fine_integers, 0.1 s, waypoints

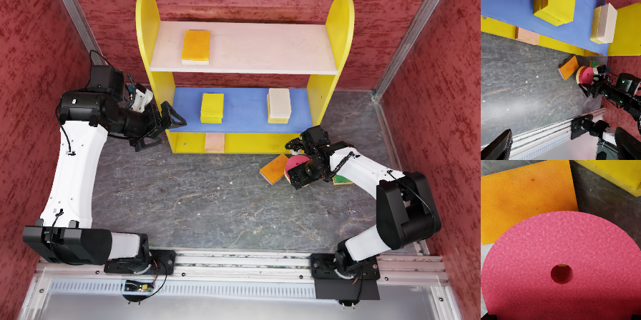R 277 -200 67, 25 9 -96, 47 -88 4, 81. L 258 198 325, 35 -59 -73, 12 -74 66, 91. Camera -191 22 923, 53 -1 -85, 2 -100 2
27725,-19984,6733,-29981,-7517,-4114,8111,25791,19809,32525,23994,3064,3813,9081

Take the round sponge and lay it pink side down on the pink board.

29621,-13951,9733,-28944,-10071,-7805,7908,24860,15793,33925,22182,4492,635,9124
